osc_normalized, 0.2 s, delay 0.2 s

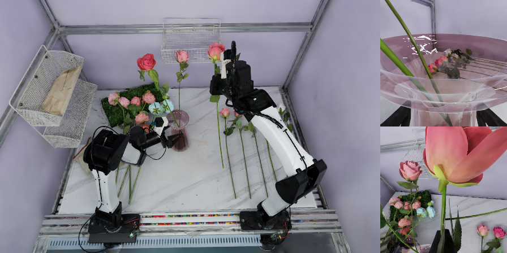R 419 -105 403, 86 31 -41, 23 -94 -24, 2. L 371 51 142, 42 -91 0, -91 -42 1, 74. Camera -194 -6 994, 56 0 -83, -2 -100 -1

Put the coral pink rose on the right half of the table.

[0.013, -0.019, -0.165, -0.051, 0.110, 0.001, 1.00, 0.000, 0.000, 0.000, 0.000, 0.000, 0.000, -0.41]
